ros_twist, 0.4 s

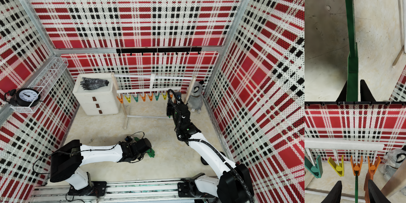R 400 -178 308, 98 11 -15, 11 -99 -1, 41. L 222 -11 60, 54 -29 -79, 60 -52 60, 13. Camera -122 -62 885, 67 1 -75, 1 -100 0

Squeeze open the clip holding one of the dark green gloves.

right_twist: {linear: {x: 0.000, y: 0.000, z: 0.000}, angular: {x: 0.00, y: 0.00, z: 0.00}}
right_gripper: {position: 0.042}
left_twist: {linear: {x: 0.006, y: -0.005, z: 0.006}, angular: {x: -0.02, y: 0.00, z: 0.00}}
left_gripper: {position: 0.032}
